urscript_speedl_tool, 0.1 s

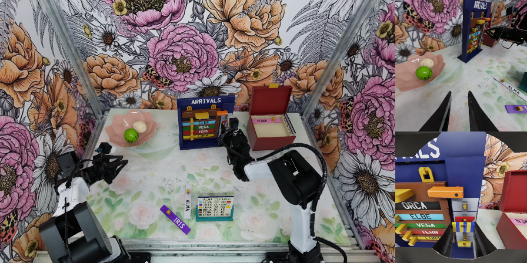R 144 719 649, -13 2 99, 99 0 13, 35. L -274 710 455, 62 35 71, 75 0 -66, 26. Camera 887, 1 76 65, 100 -2 0

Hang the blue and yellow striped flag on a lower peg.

speedl(in_tool([0.018, 0.002, -0.002, 0.01, 0.04, 0.00]), a=5) # right
rq_move(169) # right
speedl(in_tool([0.000, 0.000, 0.000, 0.00, 0.00, 0.00]), a=5) # left
rq_move(182) # left
